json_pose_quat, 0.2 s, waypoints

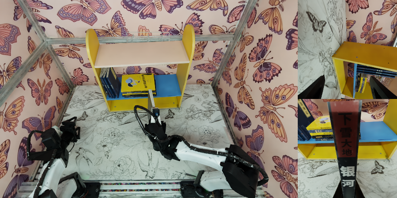R 302 -69 200, 95 13 -30, 12 -99 -7, 13. L 301 352 156, 95 -8 -31, 30 -3 95, 75. Camera -130 -55 882, 64 0 -77, -1 -100 -1
{"right": {"position": [0.302, -0.069, 0.200], "rotation": [0.063, -0.805, -0.026, -0.590], "gripper": 0.013}, "left": {"position": [0.301, 0.352, 0.156], "rotation": [0.435, 0.596, 0.546, 0.397], "gripper": 0.075}}

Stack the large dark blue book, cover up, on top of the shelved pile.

{"right": {"position": [0.305, -0.059, 0.223], "rotation": [0.000, -0.786, -0.099, -0.610], "gripper": 0.000}}
